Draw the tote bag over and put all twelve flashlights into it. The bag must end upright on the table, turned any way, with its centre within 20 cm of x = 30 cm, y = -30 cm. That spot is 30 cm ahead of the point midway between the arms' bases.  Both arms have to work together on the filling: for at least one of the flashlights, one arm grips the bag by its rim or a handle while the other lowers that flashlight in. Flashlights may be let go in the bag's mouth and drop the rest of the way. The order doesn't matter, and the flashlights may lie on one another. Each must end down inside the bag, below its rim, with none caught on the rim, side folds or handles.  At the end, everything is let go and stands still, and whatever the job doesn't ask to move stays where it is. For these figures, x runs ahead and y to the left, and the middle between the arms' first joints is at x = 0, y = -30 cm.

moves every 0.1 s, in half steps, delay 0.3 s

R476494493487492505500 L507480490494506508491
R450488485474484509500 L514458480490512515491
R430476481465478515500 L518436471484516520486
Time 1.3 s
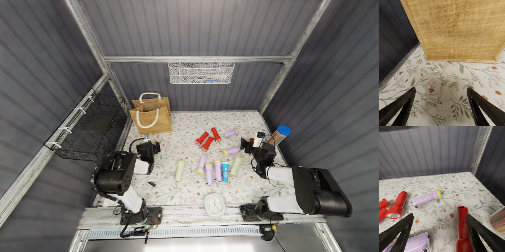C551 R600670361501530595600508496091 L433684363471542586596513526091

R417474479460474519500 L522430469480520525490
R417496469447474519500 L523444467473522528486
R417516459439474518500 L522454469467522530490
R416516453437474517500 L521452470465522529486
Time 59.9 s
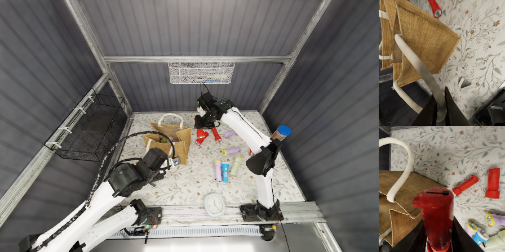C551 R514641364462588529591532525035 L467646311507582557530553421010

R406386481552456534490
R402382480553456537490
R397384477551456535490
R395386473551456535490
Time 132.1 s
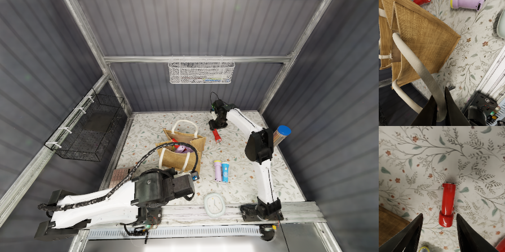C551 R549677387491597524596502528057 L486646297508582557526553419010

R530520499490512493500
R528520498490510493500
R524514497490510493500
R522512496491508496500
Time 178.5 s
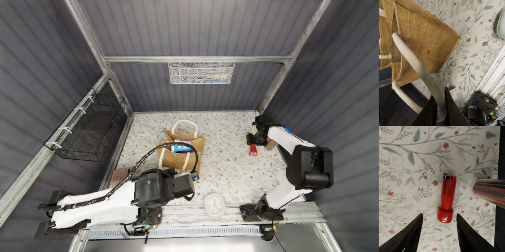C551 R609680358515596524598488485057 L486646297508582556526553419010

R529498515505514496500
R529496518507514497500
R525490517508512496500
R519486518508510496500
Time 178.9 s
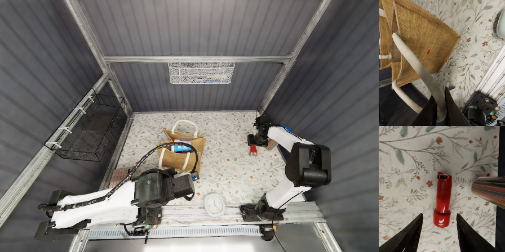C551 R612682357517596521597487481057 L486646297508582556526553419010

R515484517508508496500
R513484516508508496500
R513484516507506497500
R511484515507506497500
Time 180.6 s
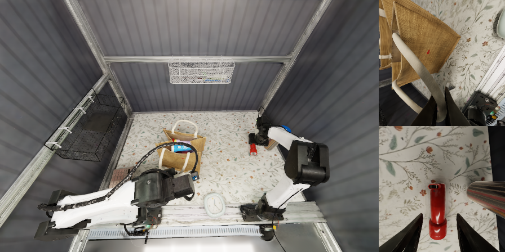C551 R615687361520595524596486475057 L486646297508582556526553419010

R500542503
R500530500499498502460
R499524494497496500460
R497518491496496502461
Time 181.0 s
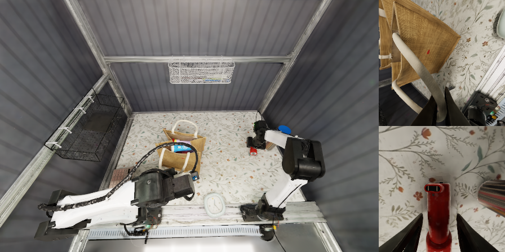C551 R616694361520595525596486475057 L486646297508582556526553419010

R496518488496496502465
R495518489496498502465
R496518488496498502465
R475478483500492503490
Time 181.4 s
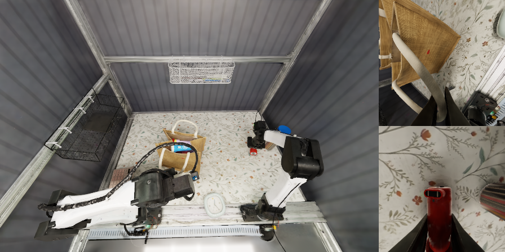C551 R616695362521595525596486475035 L486646297508582556526553419010

R453436480505488503490
R420408471511480505490
R395380476520472507490
R376378475526468508490
R375392469524468512490
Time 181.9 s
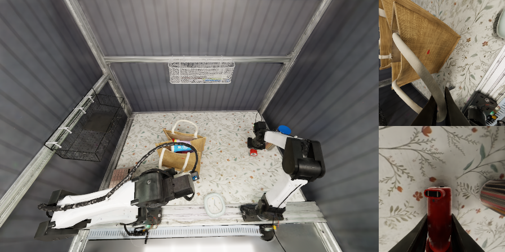C551 R613691359520594526596486477035 L486646297508582556526553419010

R377406463521470512490
R378410461520470514490
R377406463520468516490
R377404463521468519490
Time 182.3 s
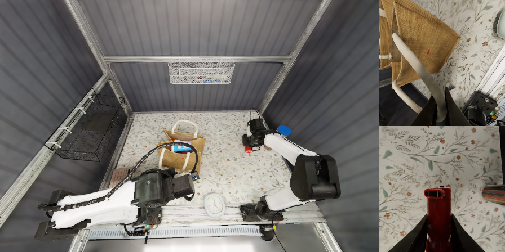C551 R594674357510590543599492494035 L486646297508582556526553419010

R377402463521468519490
R376398465521468519490
R375390469521466522490
R375382474524466524490
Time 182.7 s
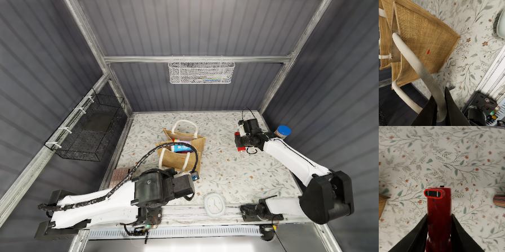C551 R575662352496585553599497512035 L486646297508582556526553419010

R373380472525468527490
R371382471525468527490
R383392475521472526490
R397400480519476525490
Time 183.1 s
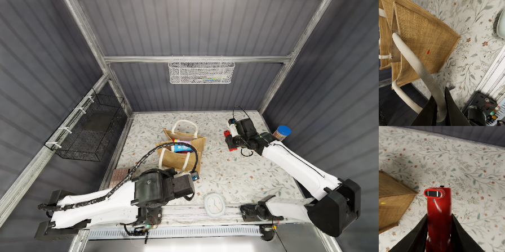C551 R556651348479579557595503531035 L486646297508582556526553419010

R432422489514484522490
R431430491512486521490
R422430492511484522490
R404422491513480526490
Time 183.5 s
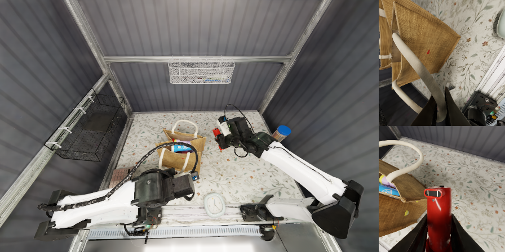C551 R540640344464573558589508544035 L486646297508582556526553419010

R398414492515480527490
R398416492514480529490
R396416491514480529490
R395424490512480528490
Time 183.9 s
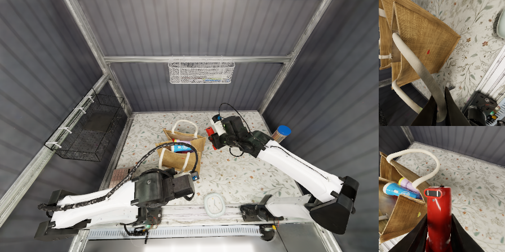C551 R530637343456570556585512551035 L486646297508582556526553419010

R392426491512480525490
R392434491509482518490
R392442491510482514490
R398460490508484503490
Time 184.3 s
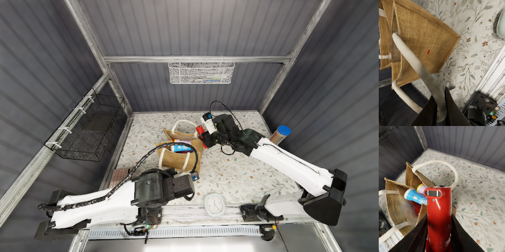C551 R516633342446565553579516560035 L486646297508582556526553419010

R403478489506484495490
R435480489506490495490
R455498488507492490490
R471508489508494486490
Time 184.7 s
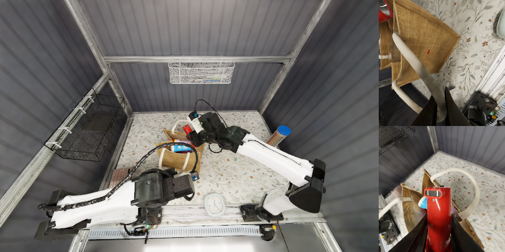C551 R500631342441565548573516567035 L486646297508582556526553419010

R469518493507494483490
R475518494506496485490
R487526494503496485490
R498528496502498487490
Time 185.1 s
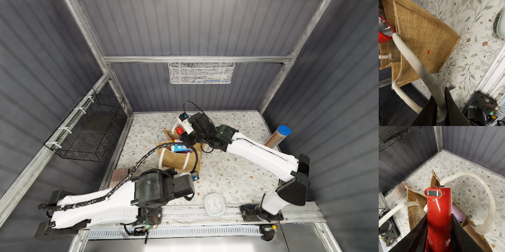C551 R493633341442566547571512570035 L486646297508582556526553419010

R500534497502500487490
R501540498500500486490
R500546497500500486490
R501552496499500484490
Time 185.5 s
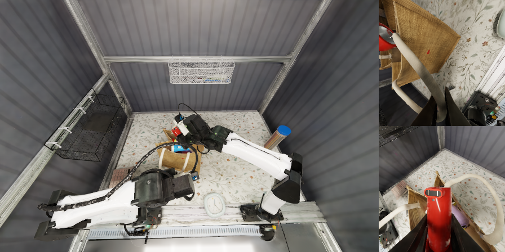C551 R490634341442567547570510571035 L486646297508582556526553419010

R501548496499500484490
R495520494503498492490
R495492494506498499490
R493486493506498502490
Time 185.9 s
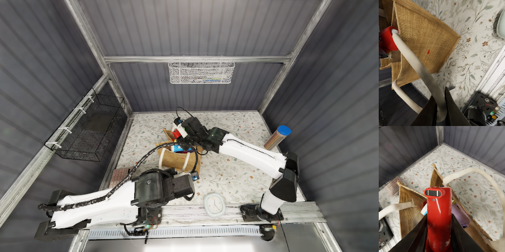C551 R491643341448572546571506570035 L486646297508582556526553419010

R491484492506496502490
R491482492505496503490
R491480492505496503490
R491482492505498503490
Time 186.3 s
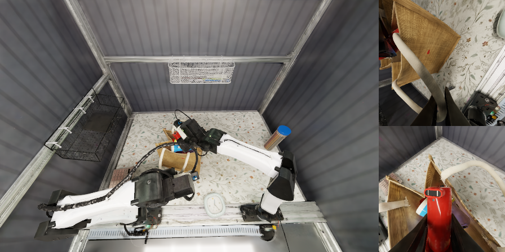C551 R491644342449573546571505570035 L486646297508582556526553419010

R491482492505498503490
R492482494505498503490
R496482499
R500484503
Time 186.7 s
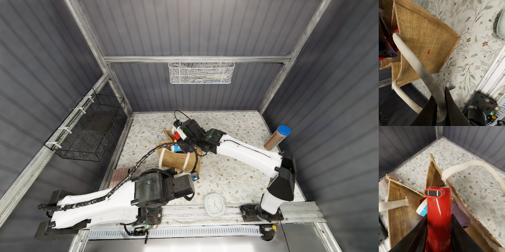C551 R491644341449573546570504571035 L486646297508582557526553419010

R500484503
R502486501
R502486501
R502486501
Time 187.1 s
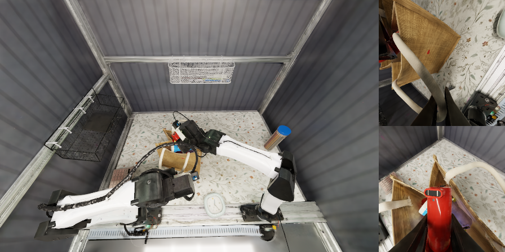C551 R490644340449572546570504572035 L486646297508582557526553419010

R502488501
R500490500
R499494502
hold
hold
